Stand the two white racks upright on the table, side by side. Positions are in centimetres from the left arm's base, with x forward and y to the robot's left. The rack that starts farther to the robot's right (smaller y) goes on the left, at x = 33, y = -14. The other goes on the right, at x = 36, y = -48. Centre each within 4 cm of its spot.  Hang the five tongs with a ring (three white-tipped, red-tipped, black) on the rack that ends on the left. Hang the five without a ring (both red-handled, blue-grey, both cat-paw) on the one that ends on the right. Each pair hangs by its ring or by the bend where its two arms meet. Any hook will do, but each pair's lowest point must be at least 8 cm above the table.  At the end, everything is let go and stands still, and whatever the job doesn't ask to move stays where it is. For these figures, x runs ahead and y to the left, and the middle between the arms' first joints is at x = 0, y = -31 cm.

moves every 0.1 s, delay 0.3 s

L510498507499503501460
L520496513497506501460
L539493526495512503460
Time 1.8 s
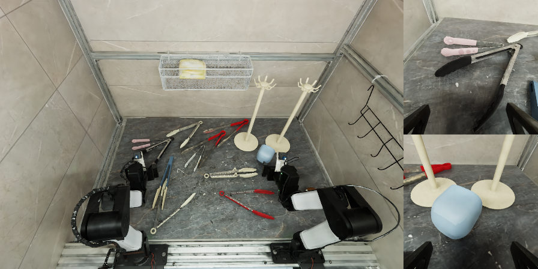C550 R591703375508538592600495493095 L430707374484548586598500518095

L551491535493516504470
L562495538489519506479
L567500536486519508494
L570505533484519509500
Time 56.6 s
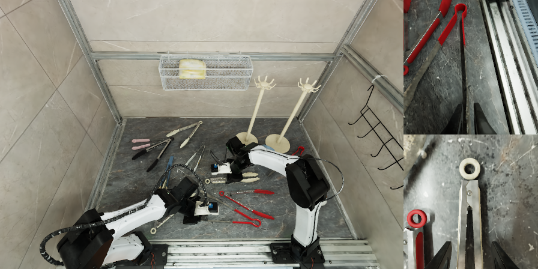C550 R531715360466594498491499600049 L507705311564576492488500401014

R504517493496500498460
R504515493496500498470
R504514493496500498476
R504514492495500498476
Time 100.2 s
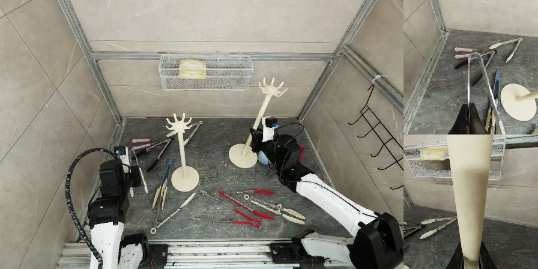C550 R554649380467513593594505533018 L433661344488556582599500515003

R505541504504504498490
R502523506506502500490
R500508506507501501490
R501511503503501499490
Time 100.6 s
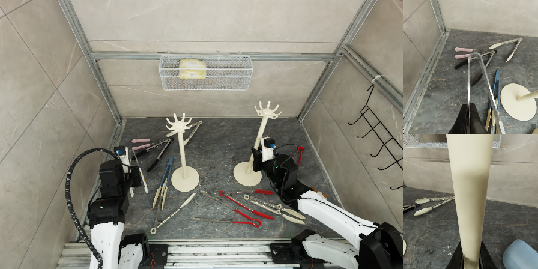C550 R558667372470522593595501530018 L433661344488556582599500515003

R502514502
R502514502
R502513501
R502513501498501498490
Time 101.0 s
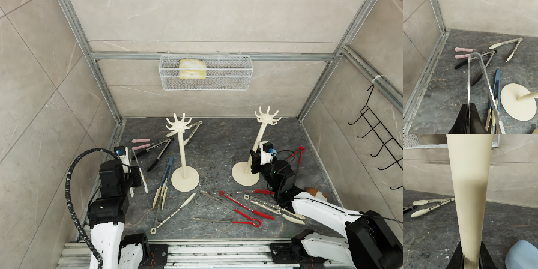C550 R558672373471516594596501529018 L433661344488556582599500515003

R502513501497501497490
R502513501497501497490
R502513501497501497490
R502513500497501497490
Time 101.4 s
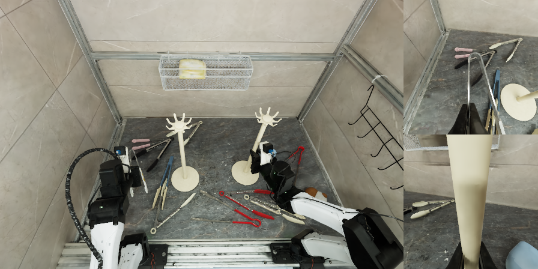C550 R557672373471514595596501529018 L433661344488556582599500515003

R503513500496501498490
R503512499496501498490
R503513499496501498490
R502512499496501498490
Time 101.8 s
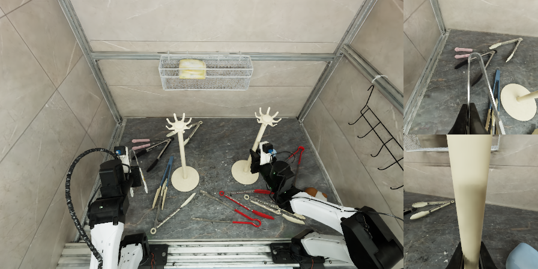C550 R557672373471513595596500529018 L433661344488556582599500515003

R502512499496501498490
R502512499496501498490
R502512499496501498514
R502512499496501498507
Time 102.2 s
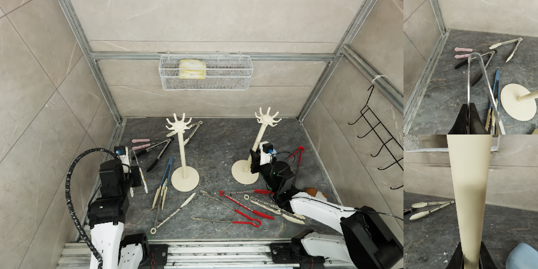C550 R557672373471512595596500529018 L433661344488556582599500515003

R502512499496501498505
R500518498493500497500
R499520497492499496500
R499519497492499496500
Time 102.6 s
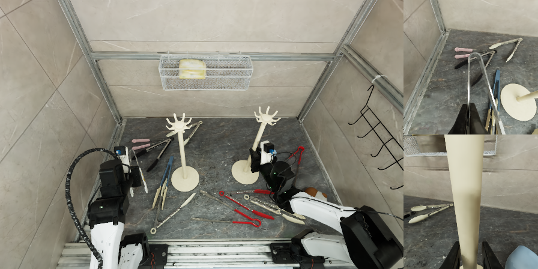C550 R558670374473509596596501528026 L433661344488556582599500515003

R499518497493499497500
R499513498495499498526
R499508498497499498526
R499504499499499499514
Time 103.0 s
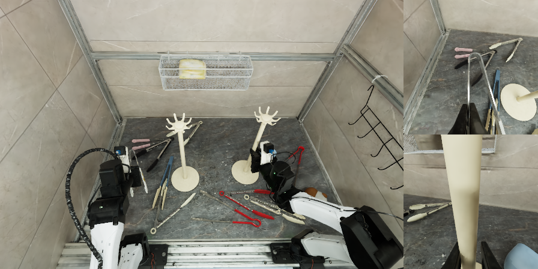C550 R558672374473512596596500527024 L433661344488556582599500515003

hold
R498498500
R498497500
R501496492
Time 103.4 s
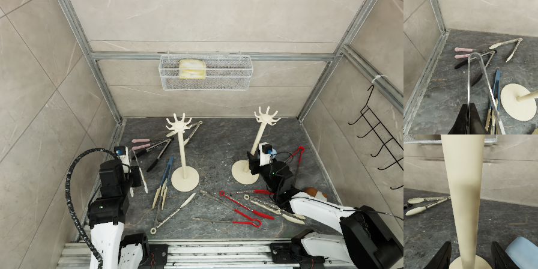C550 R559675373473517595596499527049 L433661344488556582599500515003

R504494483
R507491471
R509488464
R510491469
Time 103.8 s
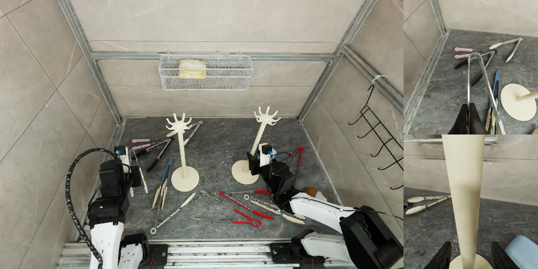C550 R559676372473517595596499527049 L433661344488556582599500515003

R510499476
R508506488496502498500
R505508494496502498500
R504506498497502499500
